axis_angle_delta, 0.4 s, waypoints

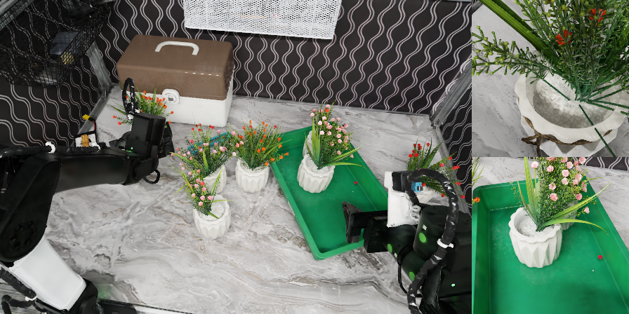R 244 -242 204, 87 21 -44, 23 -97 -1, 100. L 424 307 98, 73 42 -54, 48 -88 -3, 99. Camera -75 -21 720, 61 9 -79, 14 -99 0

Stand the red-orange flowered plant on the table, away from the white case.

right position: -1.8 9.1 -3.1; rotation: 0.04 -0.06 1.00 22.6; gripper: 10.0
left position: 7.2 1.9 -3.4; rotation: -0.49 0.43 -0.76 5.0; gripper: 10.0
